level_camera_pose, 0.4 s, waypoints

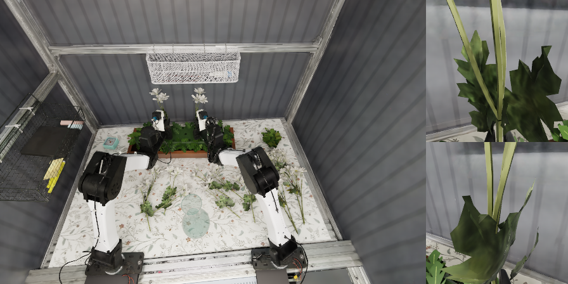R -73 695 692, -51 0 86, 86 3 51, 5. L -210 695 687, 23 4 97, 97 -3 -23, 5. Camera 880, 1 78 63, 100 -2 0
R482674423449500586586503551005 L447674422523504597597497477005

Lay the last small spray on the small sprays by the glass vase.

R483666422449500586586503551003 L447670420523503597597498477003
